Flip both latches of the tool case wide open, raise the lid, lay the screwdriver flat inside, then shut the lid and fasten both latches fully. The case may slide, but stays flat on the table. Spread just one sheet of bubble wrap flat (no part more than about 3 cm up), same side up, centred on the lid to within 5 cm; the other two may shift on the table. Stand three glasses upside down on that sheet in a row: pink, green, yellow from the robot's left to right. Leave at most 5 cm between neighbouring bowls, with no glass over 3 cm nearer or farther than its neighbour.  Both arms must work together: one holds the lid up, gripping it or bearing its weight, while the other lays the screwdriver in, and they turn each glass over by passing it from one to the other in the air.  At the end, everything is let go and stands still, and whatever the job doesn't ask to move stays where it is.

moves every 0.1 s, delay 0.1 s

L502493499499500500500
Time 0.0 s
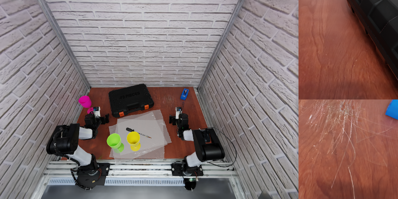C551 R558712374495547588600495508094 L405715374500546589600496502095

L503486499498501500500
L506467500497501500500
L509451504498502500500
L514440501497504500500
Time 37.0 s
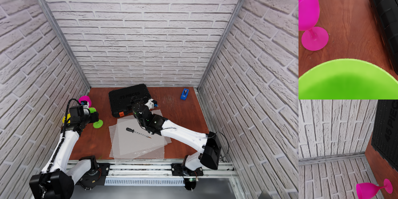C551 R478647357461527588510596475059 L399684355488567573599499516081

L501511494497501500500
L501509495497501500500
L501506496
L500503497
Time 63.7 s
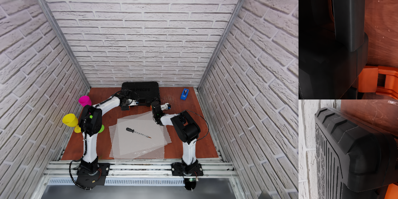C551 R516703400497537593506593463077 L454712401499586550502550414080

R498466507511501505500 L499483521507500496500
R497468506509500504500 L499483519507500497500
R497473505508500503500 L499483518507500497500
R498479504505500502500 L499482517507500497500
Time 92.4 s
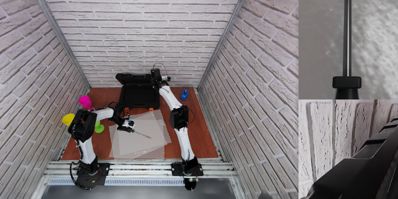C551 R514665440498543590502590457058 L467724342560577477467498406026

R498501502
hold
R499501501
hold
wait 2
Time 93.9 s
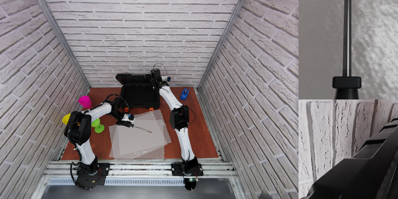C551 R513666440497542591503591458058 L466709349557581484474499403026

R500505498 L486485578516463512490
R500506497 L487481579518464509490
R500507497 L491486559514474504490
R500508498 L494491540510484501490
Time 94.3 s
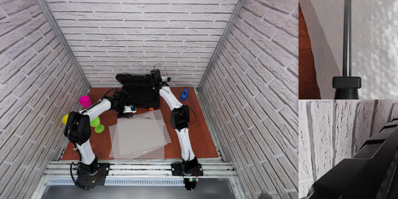C551 R513666439497541591503591459058 L463704367546588511504510401026

R500507498 L497496524506491500490
R500507499 L499497517505495499490
R500507499 L500497515505497498490
R500507499 L501496514505498498490
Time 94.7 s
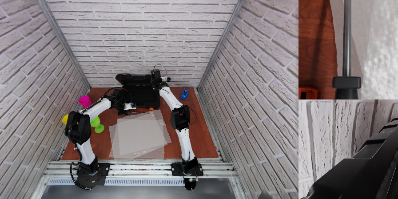C551 R513666439497541591503591459058 L462704371542589517513513402026

R500507499 L501496514505499498490
R500507499 L501496513505499498490
R500507499 L501496512505499498490
R500507499 L501497509503500499490
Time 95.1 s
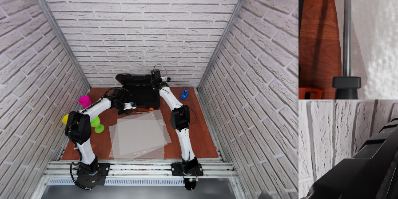C551 R513666439497541591503591459058 L462703373542588520514515402026

R500507499 L501498505
R500506499 L501499502
R500506499
R500506499
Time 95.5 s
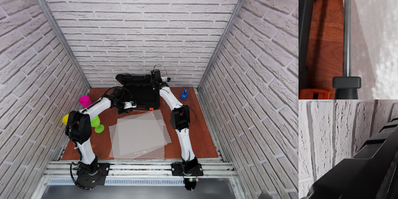C551 R513666439497541591503591460058 L462703375543588522514517403026

R500506499
R500506499
R500506499
R500506499
R500506499
R500506499
R500506499
R500506499
R500505499
R500505499
R500505499
R500505499
R500505499
R500505499 L498501514502494500490
R500505499 L497502527504488501490
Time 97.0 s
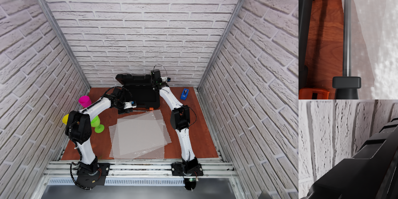C551 R513666439497541591503591460058 L462703375543588521514517402026

R500505499 L494500556509477501490
R500505499 L492496580514468500490
R500505499 L490495595519462497490
R500505499 L488495600522459495490
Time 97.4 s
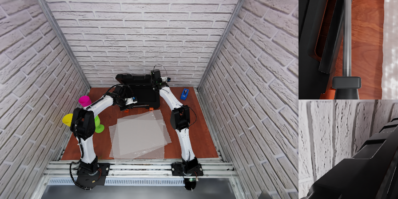C551 R513666439497541591503591460058 L461704390536587534531523408026

R500504499 L488502587521463493490
R501505499 L489505576520467492490
R500504499 L491508556517476493490
R500504499 L493507543514483494490
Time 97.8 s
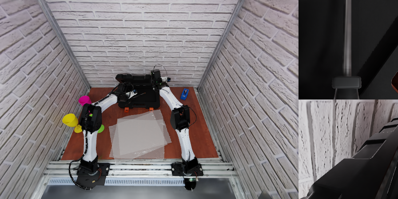C551 R513666439497540591503591460058 L459710413524579556558534426026

R500504499 L496504533511490496490
R501504500 L497503528510493497490
R500504500 L498503523509495497490
R500504499 L498504519508496498490
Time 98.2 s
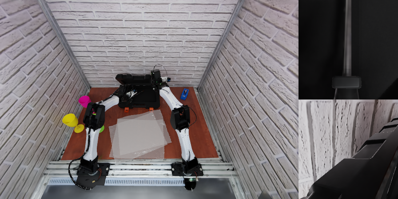C551 R513666439497540591503591460058 L458716420521576561564536432026

R500504500 L498504515507496498490
R500504500 L498505512506496498490
R501504500 L498505509505496498490
R500504499 L497506507504496499490
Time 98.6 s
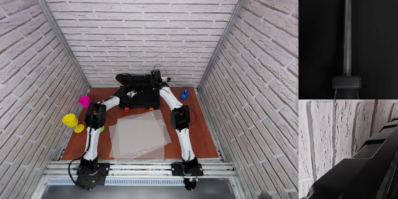C551 R513666439497540591503591460058 L458718423522574564565538434026

R500504500 L497506505503496499490
R500504500 L496505504502496499490
R500503500 L496505503502496499490
R500503500 L496505503502497500490
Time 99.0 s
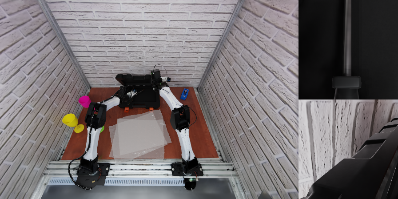C551 R513666439497541591502591460058 L458718423522573565565538435026

R500503500 L497505503502497500490
R500503500 L497505502501497500490
R500503500 L497505501
R500503500 L498505499
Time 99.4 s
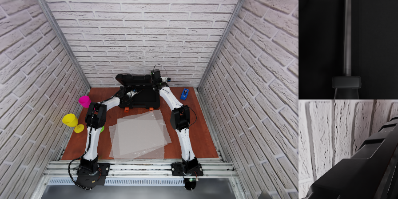C551 R514666439497541591501591459057 L458719424522571567566539436026

R500503500 L498505498
R500503500 L499505498
R500503500 L499505497
R500503500 L499505497
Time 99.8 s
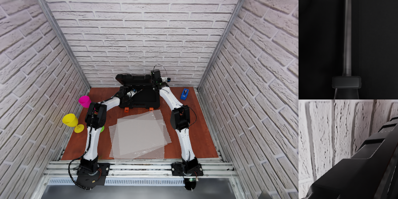C551 R514666439497541591501591459057 L458719425521571568567540438026

R500502500 L499505497
R500503500 L499505497
R500503500 L499505497
R500502500 L499505497
R500502500 L499504497
R500502500 L499505497
R500502500 L499504497
R500502500 L499504497
R500502500 L499504497
R500502500 L499504497
R500502500 L499504497
R500502500 L499504497
R500502500 L499504497
L499504497499500500525
R500502500 L499504498499500500525
L500503496498500500519
R500502500 L503506491496502501500
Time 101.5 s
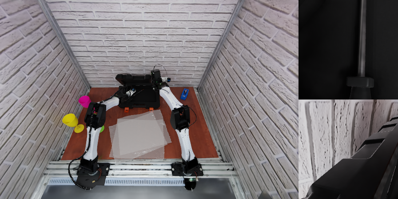C551 R514666439497541591501591459057 L456717427520568570569541440049

R500502500 L502497488496502501500
R500502500 L501489485496502501500
R500502500 L499476479496501501500
R500502500 L498464475497501501500
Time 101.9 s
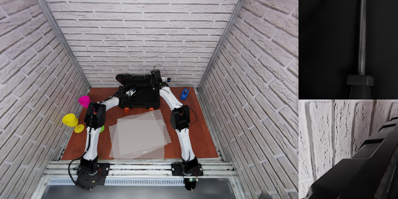C551 R514666439497541591501591459057 L455717426520569569569540440050

L496449471499500500500
L496436471502499499500
L500432467503491493500
L505430464505483488500
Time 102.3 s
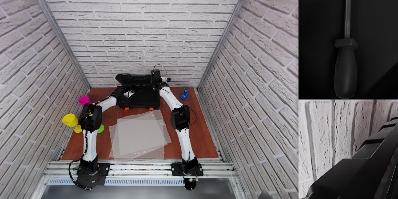C551 R514666439497541591501591459057 L452712414517577562568536437050

L513443452505470480500
L518455442504461475500
L515469435505455472500
L509475436507452472500
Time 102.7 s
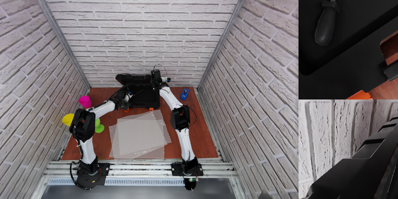C551 R514666439497541591501591459057 L454707393509580559586524454050

L501477445509455474500
L498477456512459477500
L499476475513470482500
L501477487512480486500
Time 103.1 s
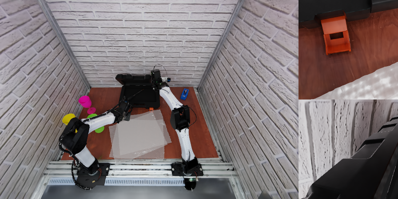C551 R514666439497541591501591459057 L453712369497582557599510490050

L505473502512488489500
L507470509512493491500
L510467513513496492500
L511467513512498493500
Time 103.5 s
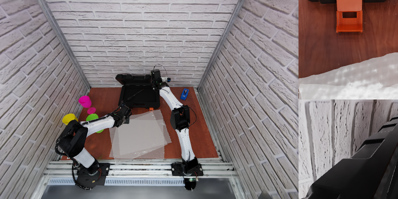C551 R514666439497541591501591459057 L451713365493582557600507502050

L511468512512498493500
L511468512512499493500
L510471512511499494500
L508479511508499495500
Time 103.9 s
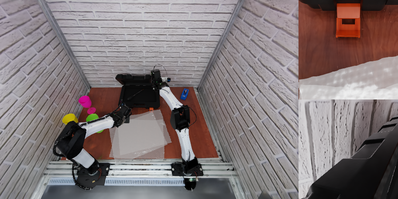C551 R514666439497541591501591459057 L452709366495579561600504504050

L505488508505500497500
L504493506503500499500
L503495504
L502497502
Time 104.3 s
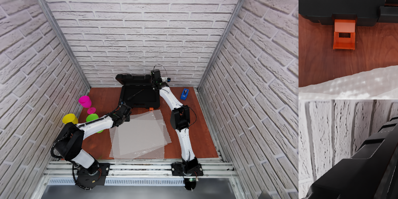C551 R514666439497541591501591459057 L454706368496576565600501505050

hold
hold
hold
L500502499
L500502499
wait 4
L499502499
hold
hold
hold
R500500499500500500514
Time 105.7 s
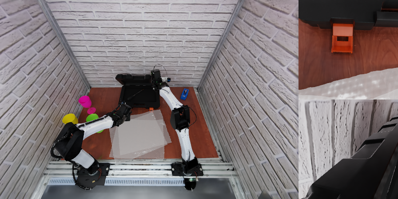C551 R514666439497541591501591459057 L454705368497575566600500505051

R501498497
R501499494502501502500
R501496491503503507490
R501497486504504509489
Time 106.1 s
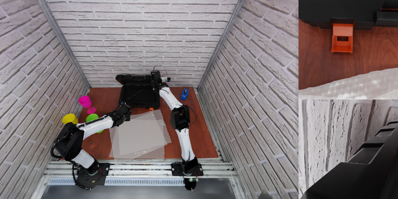C551 R514670439497542591510590458068 L454705368497575566600500505051

R501490483505504510493
R502479482509505512500
R503476484511505514500
R503477482513505514500
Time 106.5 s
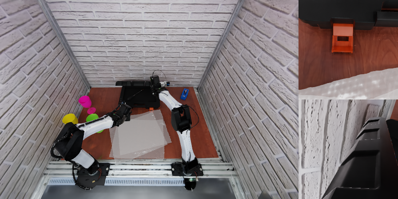C551 R513679433497546589514588455060 L454705368497575566600500505051

R504477481514506514500
R504478479516506515500
R503477478517507515500
R502477477519507516500
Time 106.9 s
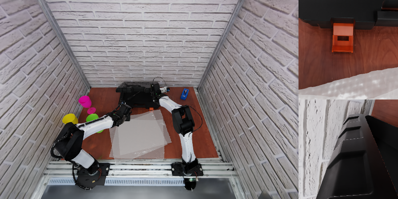C551 R514689425497546589516588455060 L454705368496575566600501505051

R501475478520506517500
R501477481521506517500
R502478484521506517500
R502479488521506517500
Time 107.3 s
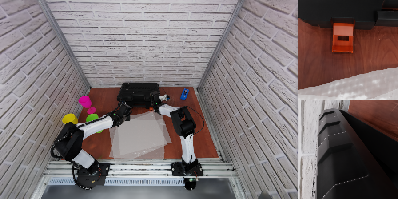C551 R514702415497544590517589457060 L454705368496575566600501505051

R501481491520506518500
R500481495519506518500
R500486497517506517500
R500490498514506516500
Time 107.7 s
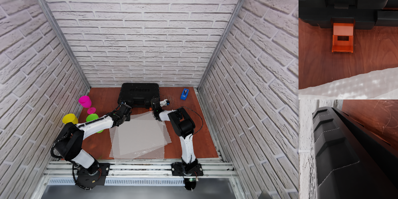C551 R515707410496538593516592463060 L454705368496575566600501505051

R501491497511506515500
R501490493509505515500
R501492487507504514500
R501493482505504513500
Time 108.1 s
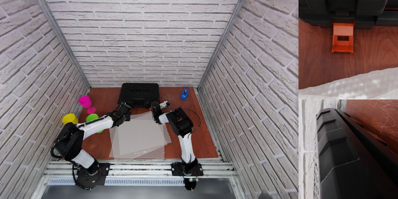C551 R515709409497529595513595471060 L454705368496575566600501505051

R501494479503504513500
R501496476502504512500
R501497474500503511500
R502499473499503510500
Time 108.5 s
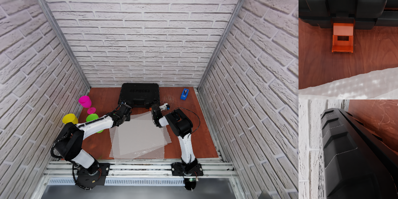C551 R515709404497525597511596476059 L454705368496575566600501505051

R502501473498503509500
R501500475495500503500
R499494479494498497500
R495475486494494487500
